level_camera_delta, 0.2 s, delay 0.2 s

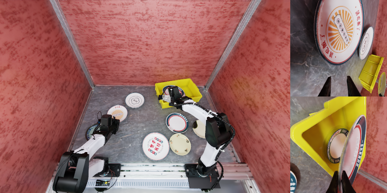R 228 735 592, 12 68 73, 14 -74 66, 5. L -194 822 424, 20 68 71, 23 -74 64, 26. Camera 889, 1 77 64, 100 -1 0

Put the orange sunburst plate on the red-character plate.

R531499517503514499495 L475505493509477498501
